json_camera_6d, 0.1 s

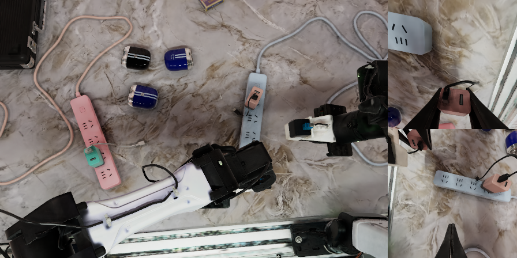R 238 19 744, -53 19 83, -5 -98 19, 0. L 40 121 761, 3 19 98, 3 98 -19, 41. Camera 813, 1 -24 -97
{"right": {"position": [0.238, 0.019, 0.744], "rotation": [-0.846, -0.059, -0.529, -0.053, -0.980, 0.194], "gripper": 0.000}, "left": {"position": [0.040, 0.121, 0.761], "rotation": [0.999, -0.033, -0.029, 0.027, 0.981, -0.193], "gripper": 0.041}}

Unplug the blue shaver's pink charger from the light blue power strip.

{"right": {"position": [0.238, 0.018, 0.744], "rotation": [-0.846, -0.057, -0.529, -0.053, -0.980, 0.192], "gripper": 0.000}, "left": {"position": [0.024, 0.131, 0.769], "rotation": [0.995, 0.017, 0.097, 0.006, 0.972, -0.235], "gripper": 0.000}}
